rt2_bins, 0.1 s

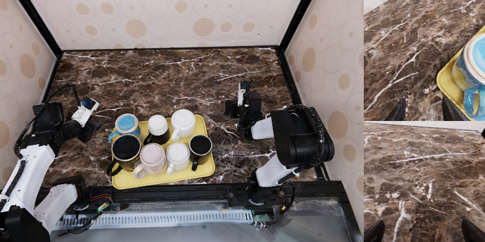R 372 -294 52, 86 -4 -51, -1 -100 6, 93. L 254 265 118, 66 -37 -66, -59 -79 -16, 44. Camera -167 -45 821, 51 -1 -86, -3 -100 -1

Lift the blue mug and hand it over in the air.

0 128 128 128 128 128 128 0 122 125 127 125 132 119 134
